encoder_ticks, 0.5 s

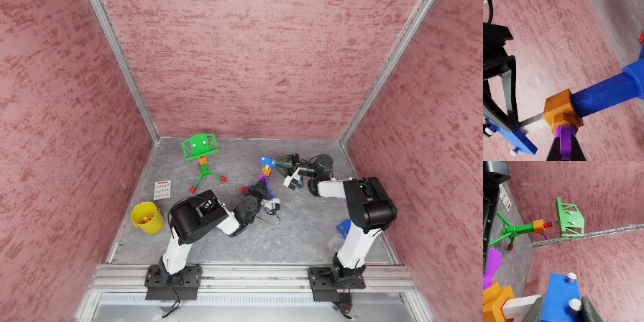R joints 10 108 51 70 -70 -68, 379 -77 237, 16 99 5, 16 -7 98, 33. L joints -56 115 42 74 -33 118, 345 -35 162, 92 -39 1, 19 42 -88, 7. Camera -120 75 863, 63 -2 -78, 0 -100 3
2157,3278,2625,2849,1249,1275,33,1414,3351,2524,2885,1678,3393,7

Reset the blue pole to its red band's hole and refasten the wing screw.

2157,3275,2626,2833,1251,1267,62,1415,3351,2525,2889,1678,3392,32
